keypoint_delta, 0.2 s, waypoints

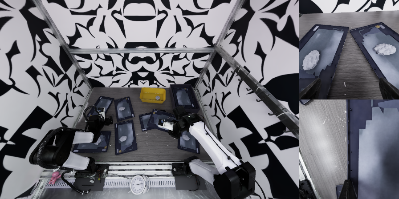R 137 670 248, -31 95 9, 31 1 95, 2. L -354 749 419, 2 47 88, 100 2 -3, 94. Camera 801, 0 78 62, 100 -1 0

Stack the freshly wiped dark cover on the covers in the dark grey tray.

R511495532502500517504500507 L500500500
